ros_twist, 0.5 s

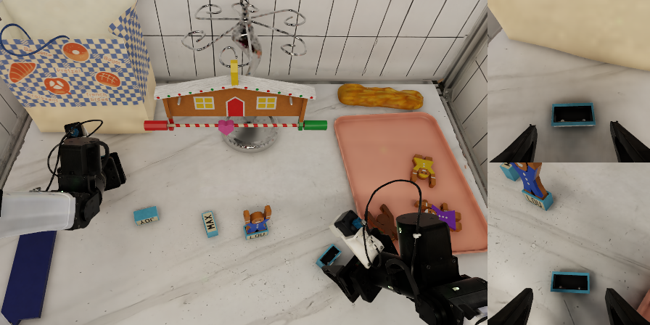R 230 -185 57, 48 51 -71, 71 -70 -1, 74. L 446 329 37, 74 27 -61, 33 -94 -2, 73. Camera 4 5 714, 56 -1 -83, -1 -100 1

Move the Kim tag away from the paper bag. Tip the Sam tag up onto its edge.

right_twist: {linear: {x: 0.006, y: 0.013, z: -0.035}, angular: {x: 0.00, y: 0.01, z: 0.01}}
right_gripper: {position: 0.073}
left_twist: {linear: {x: 0.014, y: 0.000, z: -0.031}, angular: {x: 0.00, y: 0.00, z: -0.01}}
left_gripper: {position: 0.072}
